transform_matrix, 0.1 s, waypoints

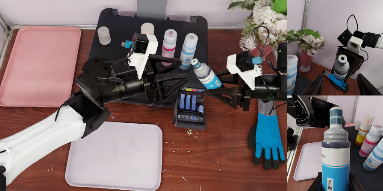R 300 -172 295, 24 92 -31, 97 -25 -1, 36. L 309 -85 347, 22 -97 11, -93 -18 33, 56. Camera -4 1 830, 46 -1 -89, -1 -100 0
right matrix: 0.091 0.967 0.237 0.300 0.293 -0.254 0.922 -0.172 0.952 -0.015 -0.306 0.295; gripper: 0.036
left matrix: 0.295 -0.929 0.224 0.309 0.177 -0.178 -0.968 -0.085 0.939 0.325 0.112 0.347; gripper: 0.056

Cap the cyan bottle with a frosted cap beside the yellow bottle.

right matrix: 0.375 0.898 0.233 0.300 0.198 -0.322 0.926 -0.172 0.906 -0.301 -0.298 0.297; gripper: 0.020
left matrix: 0.311 -0.900 0.305 0.329 0.118 -0.282 -0.952 -0.055 0.943 0.332 0.018 0.337
